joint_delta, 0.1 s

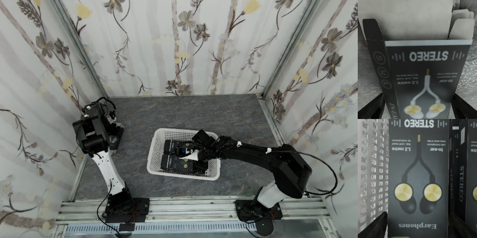R joints 50 91 57 -35 -14 -33, 191 -8 71, 3 42 -91, 100 -8 0, 81. L joints 26 126 99 -64 3 27, 376 482 25, -2 -3 -100, -5 -100 3, 89. Camera -155 44 883, 61 3 -79, 2 -100 -2

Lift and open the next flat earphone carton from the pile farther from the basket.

R500488520470500504499 L498495501496497499498
